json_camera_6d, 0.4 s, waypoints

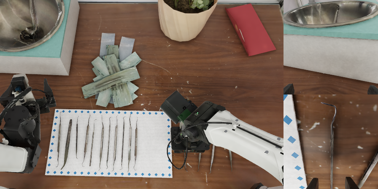R 132 155 826, -1 41 91, 100 0 1, 36. L -340 -28 828, -23 -79 56, 97 -15 18, 92. Camera 850, 1 -40 -92
{"right": {"position": [0.132, 0.155, 0.826], "rotation": [-0.006, -0.913, 0.407, 1.000, -0.002, 0.010], "gripper": 0.036}, "left": {"position": [-0.340, -0.028, 0.828], "rotation": [0.063, -0.589, -0.806, 0.971, -0.149, 0.185], "gripper": 0.092}}

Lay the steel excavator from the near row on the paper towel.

{"right": {"position": [0.132, 0.159, 0.845], "rotation": [-0.012, -0.914, 0.405, 1.000, -0.003, 0.023], "gripper": 0.036}, "left": {"position": [-0.340, -0.028, 0.828], "rotation": [0.062, -0.589, -0.806, 0.971, -0.150, 0.185], "gripper": 0.092}}
